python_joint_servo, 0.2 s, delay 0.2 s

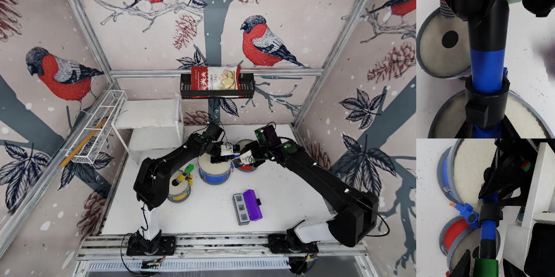R joints 28 81 74 -44 -8 -90, 326 -109 232, 47 42 -78, 70 36 62, 35. L joints -36 112 95 -41 22 56, 357 -35 166, 17 -58 -80, -97 6 -25, 29. Camera -124 59 879, 65 -1 -76, -1 -100 0
right.servo_j([0.485, 1.410, 1.294, -0.772, -0.141, -1.578])
right.gripper.move(0.035)
left.servo_j([-0.627, 1.949, 1.656, -0.720, 0.391, 0.978])
left.gripper.move(0.029)

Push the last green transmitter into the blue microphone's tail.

right.servo_j([0.466, 1.376, 1.294, -0.818, -0.116, -1.585])
right.gripper.move(0.036)
left.servo_j([-0.622, 1.915, 1.606, -0.642, 0.408, 1.000])
left.gripper.move(0.000)
